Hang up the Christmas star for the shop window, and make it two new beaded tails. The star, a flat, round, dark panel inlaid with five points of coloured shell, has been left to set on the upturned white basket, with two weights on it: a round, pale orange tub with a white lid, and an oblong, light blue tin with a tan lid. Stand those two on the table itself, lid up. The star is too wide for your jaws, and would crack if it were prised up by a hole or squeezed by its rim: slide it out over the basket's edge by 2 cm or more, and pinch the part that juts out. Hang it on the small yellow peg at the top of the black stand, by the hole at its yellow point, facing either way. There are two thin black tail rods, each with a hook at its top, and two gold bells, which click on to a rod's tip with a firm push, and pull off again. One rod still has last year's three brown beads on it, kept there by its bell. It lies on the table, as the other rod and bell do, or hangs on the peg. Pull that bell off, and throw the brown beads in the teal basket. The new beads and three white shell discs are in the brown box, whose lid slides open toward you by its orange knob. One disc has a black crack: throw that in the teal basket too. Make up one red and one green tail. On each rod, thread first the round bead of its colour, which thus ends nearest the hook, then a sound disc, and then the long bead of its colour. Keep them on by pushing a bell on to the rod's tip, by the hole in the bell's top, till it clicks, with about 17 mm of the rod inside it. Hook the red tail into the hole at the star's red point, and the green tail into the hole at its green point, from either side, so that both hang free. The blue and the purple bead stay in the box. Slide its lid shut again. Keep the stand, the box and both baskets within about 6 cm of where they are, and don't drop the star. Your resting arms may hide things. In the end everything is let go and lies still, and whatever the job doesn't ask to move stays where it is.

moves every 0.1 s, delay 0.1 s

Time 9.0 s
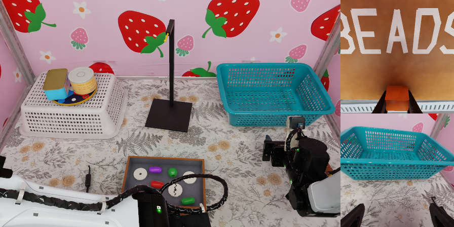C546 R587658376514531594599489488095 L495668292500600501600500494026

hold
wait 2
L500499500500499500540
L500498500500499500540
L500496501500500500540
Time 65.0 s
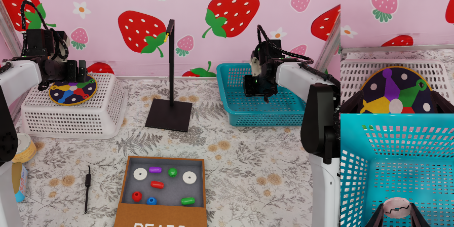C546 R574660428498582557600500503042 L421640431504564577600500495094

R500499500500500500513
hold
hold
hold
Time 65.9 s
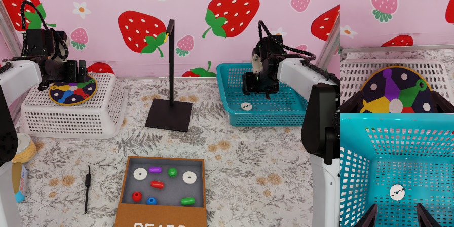C546 R574655427498583556600500503058 L421640431504564577600500495094

R518448465502499500500
R519468467
R522489464497498499500
R522502463496497500500
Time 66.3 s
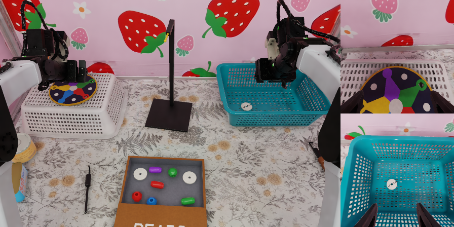C546 R580638420499580560600500501058 L421640431504564577600500495094

R524507458495496500500
R517499470499497500500
R518495473502496500500
R517498472503496500500
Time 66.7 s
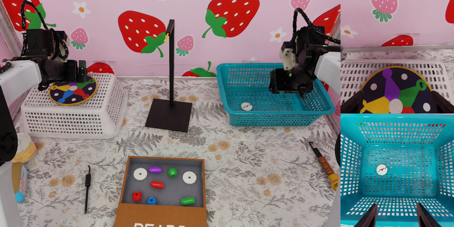C546 R589641409500583556600500501058 L421640431504564577600500495094

R520505466502495500500
R517502475502496500500
R517502477503496500500
R516505477503495500500
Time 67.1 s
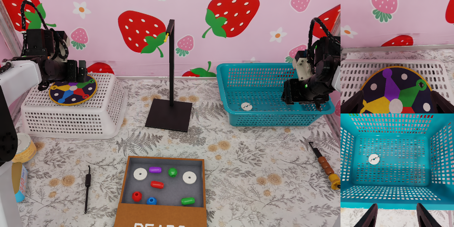C546 R597643400499583555600500501058 L421640431504564577600500495094

R519511469502495500500
R515507476502496500500
R515507477503496500500
R514510477503495500500
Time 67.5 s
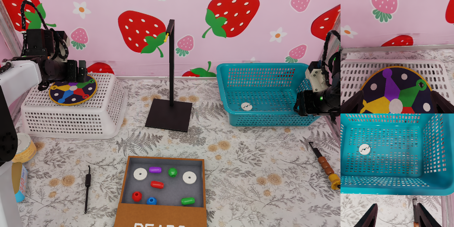C546 R604646392499584555600500502058 L421640431504564577600500495094

R517516471503495500500
R512511478502496500500
R511512480503495500500
R511514480503495500500
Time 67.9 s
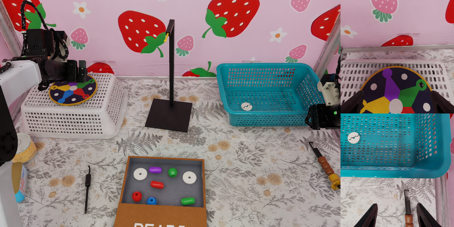C546 R612651385499583555600500502058 L421640431504564577600500495094

R513520474502494500500
R510515479502496500500
R506514485503495500500
R502513489503495500500
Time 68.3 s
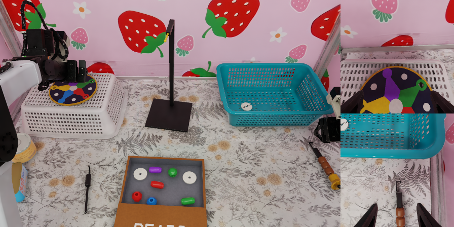C546 R618657378499584555600500502058 L421640431504564577600500495094

R501515489503495501500
R502515489502496501500
R499515493502496501500
R494516496501496501500
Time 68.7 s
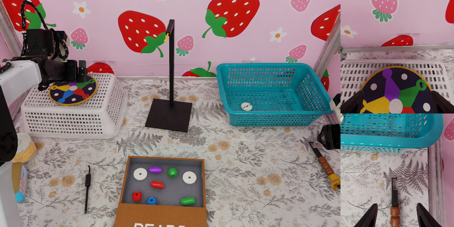C546 R620660376499582557600499504058 L421640431504564577600500495094

R491517497500496502500
R491519497499497503500
R491521497499497503500
R491523496498498503500
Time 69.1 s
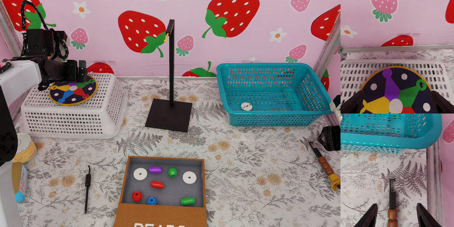C546 R621662376499581559600497505058 L421640431504564577600500495094

R490523495498498503500
R490519495498498503500
R491515495498498503500
R491514495498498504500
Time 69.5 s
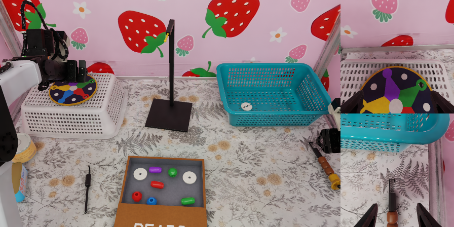C546 R621664377499581559600497505058 L421640431504564577600500495094

R491513494497498504500
R490514494497498504500
R490513494497498504500
R491512494498498503500
